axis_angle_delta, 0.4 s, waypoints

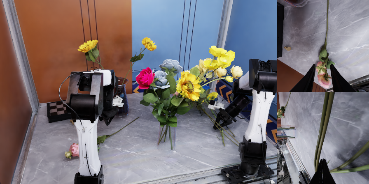R 264 -319 41, 3 62 -78, 31 -75 -58, 3. L 337 216 119, 18 8 -98, -79 -58 -20, 39. Camera -512 271 721, 85 -21 -48, -24 -97 0

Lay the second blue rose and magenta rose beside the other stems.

right rotation: -0.05 -0.99 0.14 0.6; gripper: 0.0
left position: -1.5 1.6 -2.4; rotation: 0.65 0.76 -0.04 6.8; gripper: 4.0
